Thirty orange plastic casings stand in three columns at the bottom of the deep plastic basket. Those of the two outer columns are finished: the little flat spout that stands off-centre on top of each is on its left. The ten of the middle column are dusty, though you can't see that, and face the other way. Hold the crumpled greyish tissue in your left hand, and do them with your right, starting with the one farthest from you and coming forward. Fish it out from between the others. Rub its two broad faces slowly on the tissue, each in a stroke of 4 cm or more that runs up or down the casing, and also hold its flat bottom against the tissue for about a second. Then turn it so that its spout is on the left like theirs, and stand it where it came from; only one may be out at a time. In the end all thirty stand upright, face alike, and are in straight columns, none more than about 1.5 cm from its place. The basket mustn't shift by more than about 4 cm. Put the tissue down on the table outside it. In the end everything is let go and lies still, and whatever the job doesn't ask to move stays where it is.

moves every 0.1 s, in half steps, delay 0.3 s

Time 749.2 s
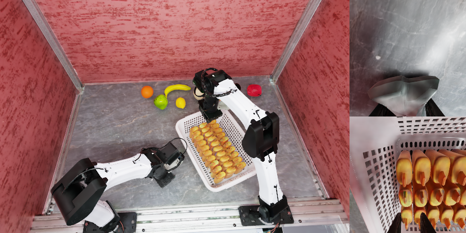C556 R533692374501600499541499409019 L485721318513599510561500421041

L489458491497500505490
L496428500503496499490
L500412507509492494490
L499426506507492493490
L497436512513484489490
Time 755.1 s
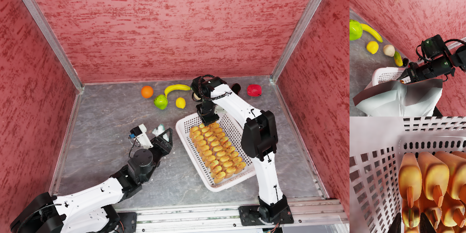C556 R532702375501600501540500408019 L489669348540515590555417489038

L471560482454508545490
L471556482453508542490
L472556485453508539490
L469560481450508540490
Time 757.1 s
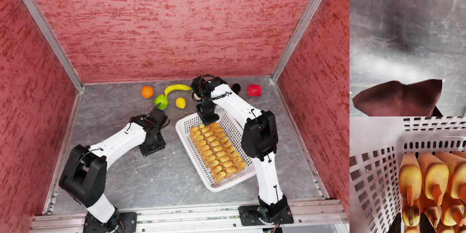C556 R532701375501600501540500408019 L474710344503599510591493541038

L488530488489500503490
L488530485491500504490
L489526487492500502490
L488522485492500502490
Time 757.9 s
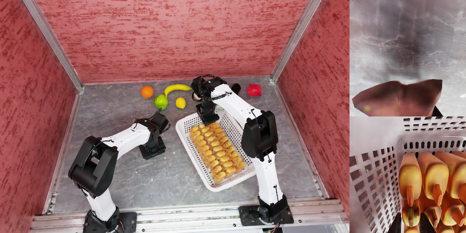C556 R532701375501600501540500408019 L473718343502600505591496541038

L488512485491500504535
L488506485491500504524
L488504485491500504500
L488504485491500504500
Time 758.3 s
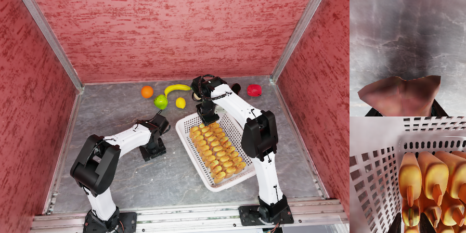C556 R532701375501600501540500408019 L473721342501600504591497541071

L488504485491500504500
L488504485491500504500
L489502487492500502500
L495500490
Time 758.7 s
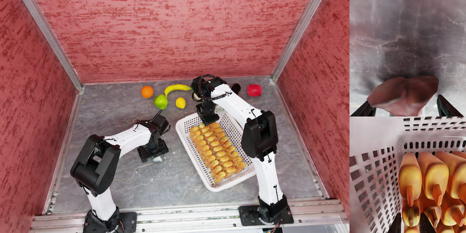C556 R532701375501600501540500408019 L473721342501600503591498541071

L497498493
hold
hold
hold
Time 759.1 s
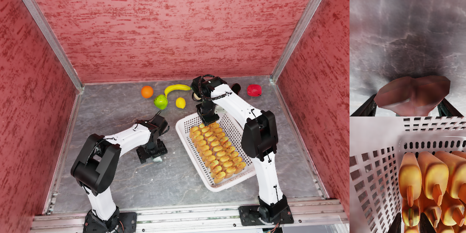C556 R532701375501600501540500408019 L471721341500600500591500541071

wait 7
L507496504503494499500
L512494507503490499500
L515492509500486500500
L517498510500488500500
L513506506500492500500
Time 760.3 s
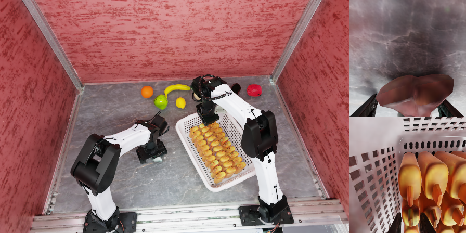C556 R532701375501600501540500408019 L471721340500600499591500542071

L508510495499494502493
L508508495499496502493
L508508495499498502495
L507508497
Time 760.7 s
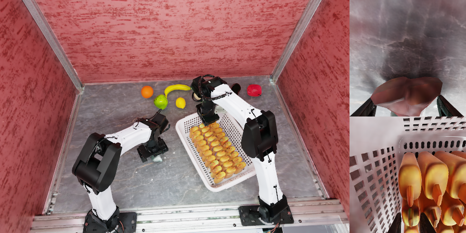C556 R532701375501600501540500408019 L472721342500600500589500546069

L507506497
L507506497
L506504499500498500469
L503502499500498500469
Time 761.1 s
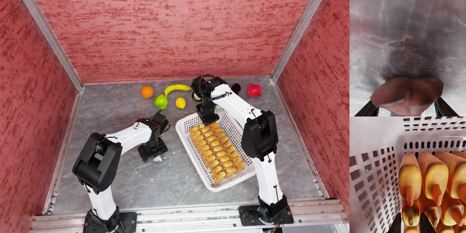C556 R532701375501600501540500408019 L473721342500600499589500546064

L502502501501500498483
L502500501501500498492
L502500501500500500492
L500500500500500500492
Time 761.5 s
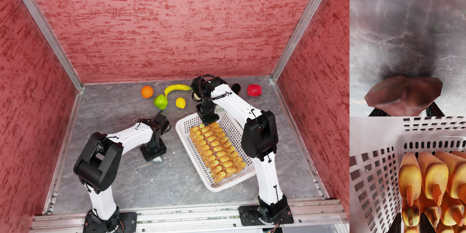C556 R532701375501600501540500408019 L473721342500600499588500547041

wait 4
L499478497
L498454496
L504420500512502496490
L512392507525504490490
L517386510538504484490
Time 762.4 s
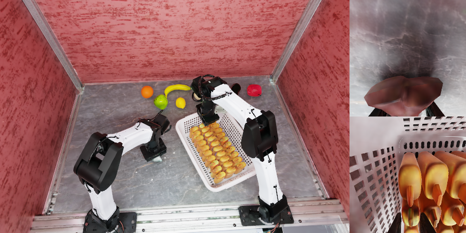C556 R532701375501600501540500408019 L473721342500600499588501547041

L518396513546504482490
L514414511546502482490
L514428511549502481490
L516430517550500479490
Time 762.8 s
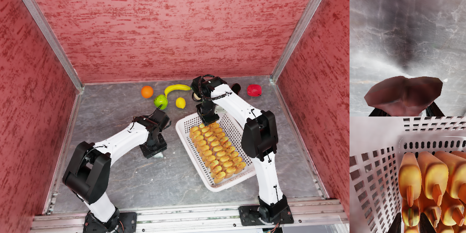C556 R532701375501600501540500408019 L477705343509599514589486544041

L520426524555500475490
L523424528556498473490
L524424529555498471490
L524424529555498471490
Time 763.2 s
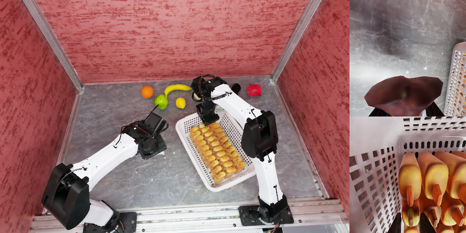C556 R532701375501600501540500408019 L479697342519592533588469537041

L525422532557496469490
L525420532556496466490
L527418533558496463490
L526418530556496462490
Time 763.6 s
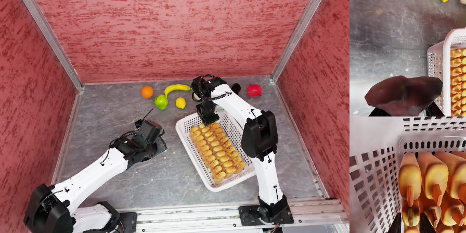C556 R532701375501600501540500408019 L482689342530580552583451527041

L527416528557496460490
L529412529558496458490
L527408528558496456490
L527406528559496454490
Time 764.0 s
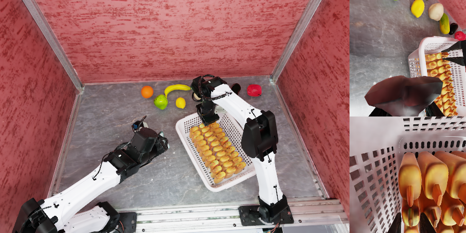C556 R532701375501600501540500408019 L485684343540562567575435515041

L527402526558496451490
L526400523559496449490
L522394521558496447490
L516406517548496457490
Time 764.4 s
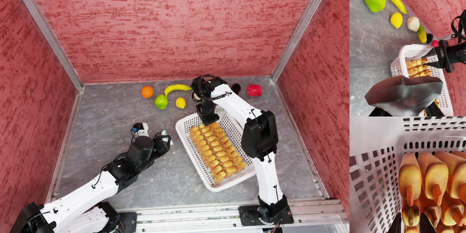C556 R532701375501600501540500408019 L489680345549541577564423501041

L508418514534496467490
L502426508526496476490
L499442506520496482490
L498456503515496488490
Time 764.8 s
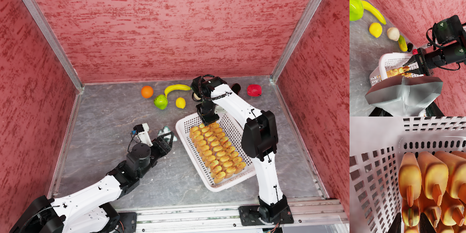C556 R532701375501600501540500408019 L492674347553519582551415487041

L496464502513498489490
L497472501510498492490
L497480501508498495490
L496488500
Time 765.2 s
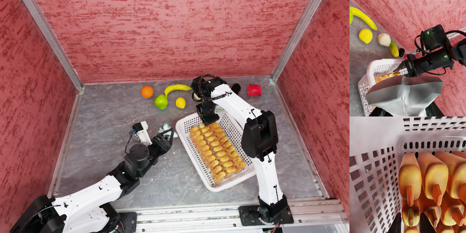C556 R532701375501600501540500408019 L492669348553512584546413483041

L498494499
hold
hold
hold
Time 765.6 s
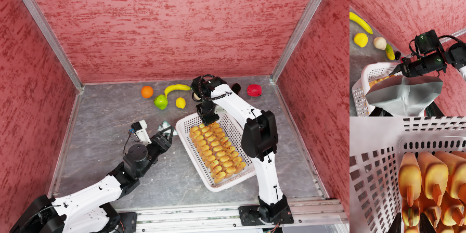C556 R532701375501600501540500408019 L492666348552508585544412481041

hold
R500500500500500500481
R500500500500500500481
R500500500500500500494
hold
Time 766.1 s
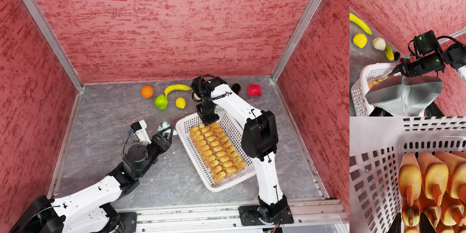C556 R532701375501600501540500408006 L492666348553508585544412481041

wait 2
R502480497502500501496
R503460495503500502496
R504438493505500503496
R503418495509500505496
R501408498510500506496
R504410498510500506496
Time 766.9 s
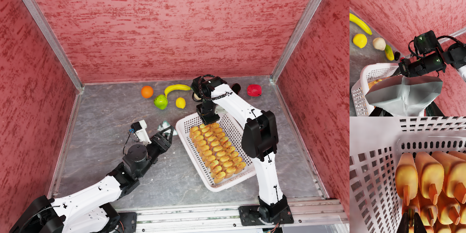C556 R533699374502600500540499408005 L492666348553508585544413481041

R504410493512500507496
R509410489515500509496
R508392484524500515496
R505374484534498521496
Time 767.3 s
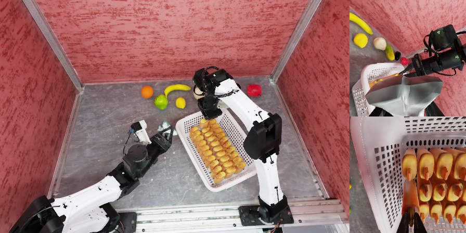C556 R532687374498600506540506409005 L492666348552508585545413481041

R487390476538490526496
R467418466538480526496
R444462461536470525496
R427484467536464525496
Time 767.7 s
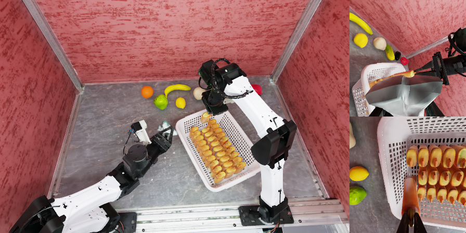C556 R534669370490598519539521411005 L492666348552508585545413481041

R422494471536462525496
R418488473538460526496
R417486470538460526496
R418486466535458524496
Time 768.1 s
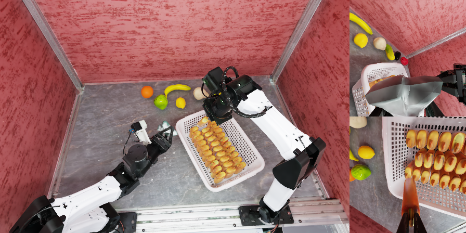C556 R528667357479594528550535421005 L492666348552508585545413481041

R432484482530468521496
R437490485521472515496
R442494488516476512496
R446500481511476509496
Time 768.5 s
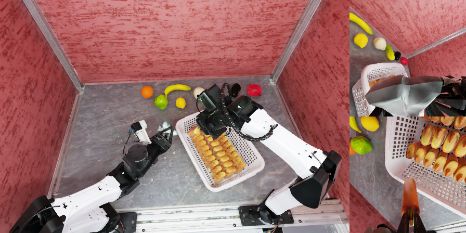C556 R520668348466588532561547436005 L492666348552508585545413481041

R453500481509478508496
R461496488509482508496
R462486493509486508496
R462480500508490510496
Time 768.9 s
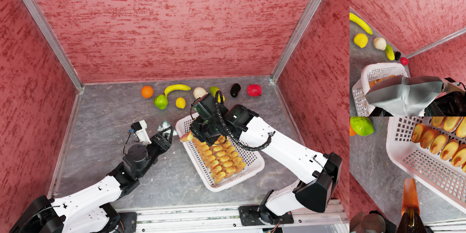C556 R514671343462587530567549444005 L492666348552508585545413481041

R465476504508492510496
R464474509508494510496
R463470508508494510496
R461472507507494507496
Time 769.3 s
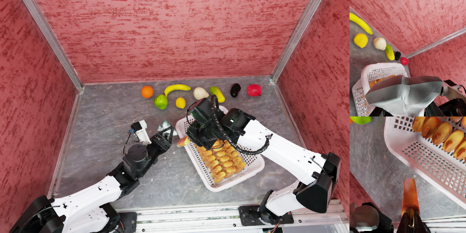C556 R511671340461587528570549447005 L492667348552508585545413481041

R466480510506496506496
R474488512504498505496
R480494514
R482492515504500505496
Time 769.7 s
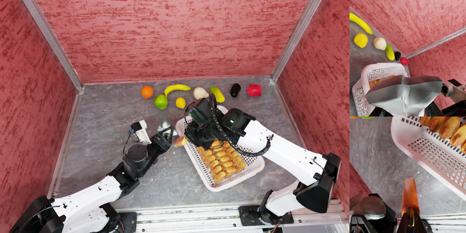C556 R508668338458586529570551450005 L492666348552508585545413481041

R481492516504500505496
R481492516504500505496
R482492515504500505496
R485492512504500505496
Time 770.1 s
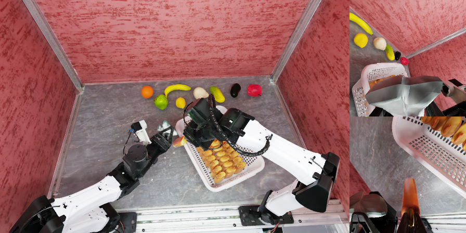C556 R508668339458586528570551450005 L492666348552508585545413481041

R490492508504500505496
R494494506
R496496502
hold
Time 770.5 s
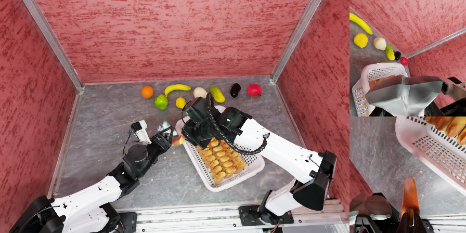C556 R506667340457585529570552451005 L492667348552508585545413481041

hold
hold
R492492505
R482484510499500497496
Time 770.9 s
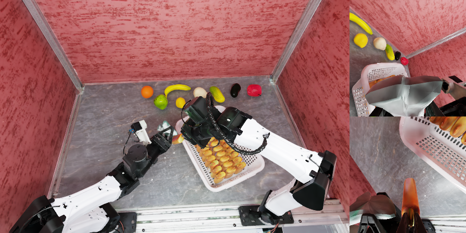C556 R505667340456585530569553451005 L492667348552508585545413481041

R474476515
R473478514496500495496
R481474507 L504502498
R489468503 L505502496
R495464497505500508496 L508504495498506499490
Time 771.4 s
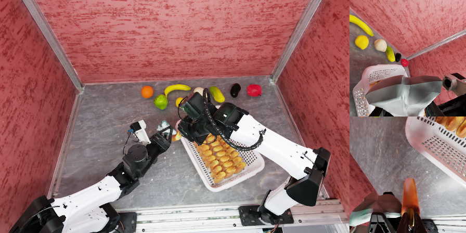C556 R503665342458586529571550450005 L491666349550508586545413482041

R498460496505500508496 L508508495497506501490
R500458496506500509496 L507512497496504502490
R501452494506500509496 L503514499
R503450495506500509496 L500518500495500504490
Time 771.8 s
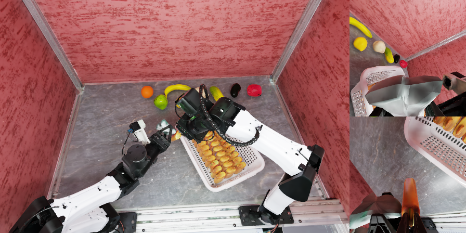C556 R503663342461588527572548450005 L491665349551506586543412480041

R503446495507500511496 L497518501495500504490
R503444495507500511496 L497518501495500504490
R506446494507500511496 L497518501495498504490
R506442494509500512496 L496516502495498504490
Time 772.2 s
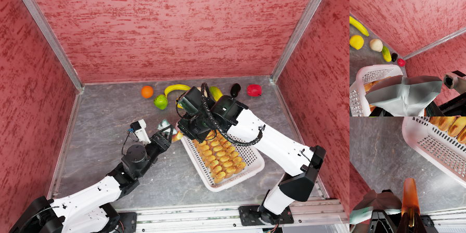C556 R505660341462588526572547449005 L492664348553505585542412479041

R506442494509500512496 L496516502497498505490
R507438493511500513496 L496512502
R509436494511500513496 L496508502
R516438489509500515496 L497506501
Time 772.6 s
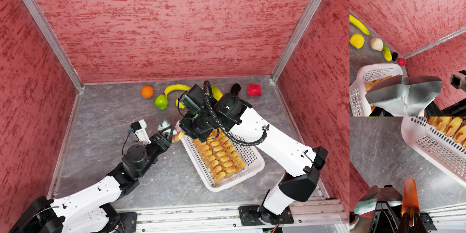C556 R506658339462589526573545449005 L492665348553507584543412480041

R524442484511500516496
R521420485515500521496
R515400488519500526496 L499494502
R472388516522500530496 L499494502
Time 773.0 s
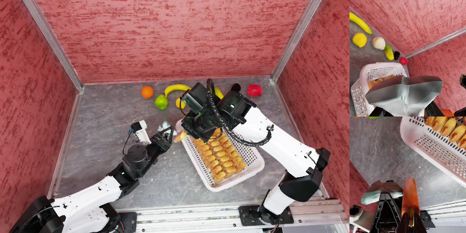C556 R508654338462589526573546449005 L492667348553508584544412481041

R435388537522500532496 L499482502505498496490
R419438549516500524496 L500464504510498492490
R415500551508500514496 L500462504511498490490
R421532548505502508496 L500462504509498489490
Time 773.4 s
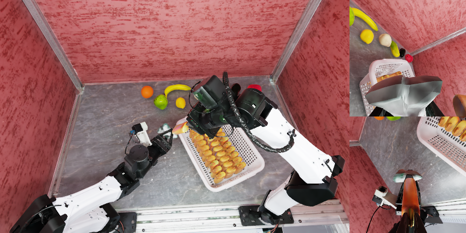C556 R506635339448577536563564456005 L492671348553514584548414484041

R431544544505502508496 L501466503508498491490
R437554541505502508496 L501470503507500493490
R445568539503502507496 L501476503506500494490
R469572523 L501480503503500495490
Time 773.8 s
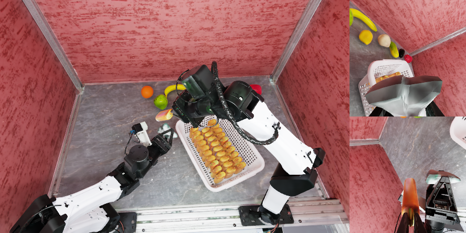C556 R493636346443572539559569459005 L492670348553512584547413483041

R493574507502502504496 L502488501
R514552492502502501496 L500496500
R525510482506500506496
R532492478 L500494500
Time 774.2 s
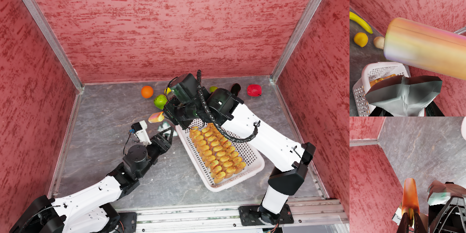C556 R488652350445574538561567457005 L492667348553508584545413480041

R533490476499500497496 L496496502
R535488474 L492500505
R537488474497500493496 L492504505
R540486473495500492496 L492504505
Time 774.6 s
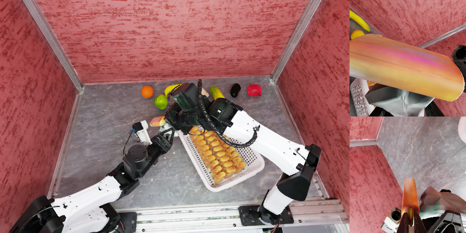C556 R489651349441570540557571460005 L494666347555508583544412479041

R542482470495500492496 L492504505
R544480471495500492496 L492504505
R544482471495500492496 L492504505
R544482471495500492496 L495504504
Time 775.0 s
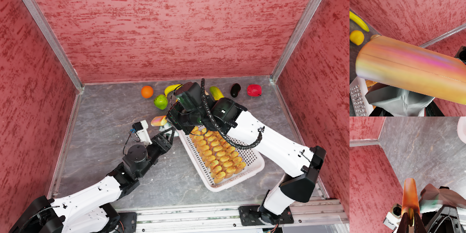C556 R491649348441570540557571460005 L493666347555508583544412479041

R544482471495500492496 L496504502
R545484469495500492496 L497504501
R545484469495500492496 L499504502
R548484468495500490496 L500504500
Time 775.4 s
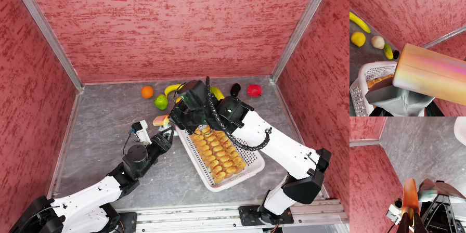C556 R493645346441570540557572460005 L493666348554508584544412480041

R548484468493500489496
R548476468487500483496
R548470468486500477496 L501502498
R530488481486500477496 L504502498
